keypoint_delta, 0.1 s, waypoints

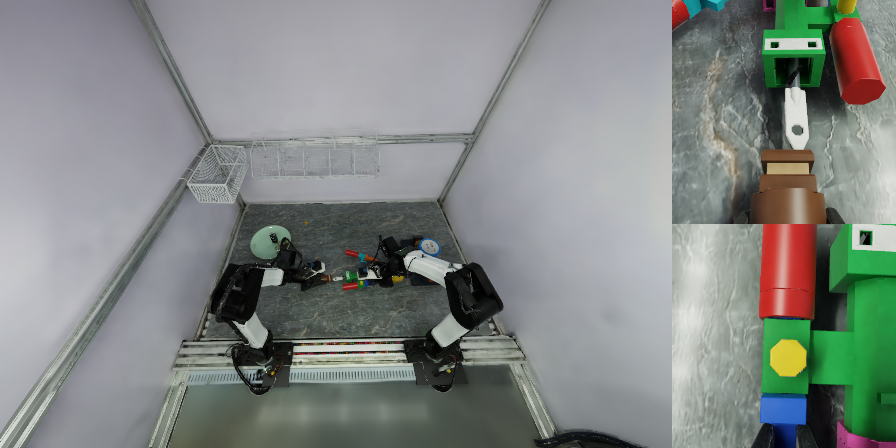R 137 847 357, -51 86 -5, -14 -2 99, 12. L -69 857 377, 85 52 11, 13 -2 -99, 31. Camera 889, -1 78 62, 100 1 0

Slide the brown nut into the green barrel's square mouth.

R500500501498500510501500487 L501502498493503526502502465
